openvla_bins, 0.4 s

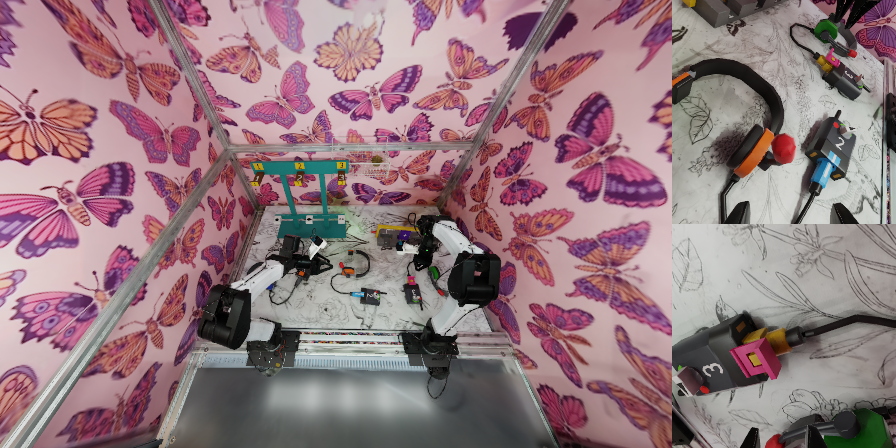R 361 187 825, -4 80 60, 46 -52 72, 23. L -32 171 802, 90 17 39, 33 30 -90, 40. Camera 872, -2 -63 -78

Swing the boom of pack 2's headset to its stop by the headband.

128 128 128 120 223 196 66 148 133 138 129 140 121 118
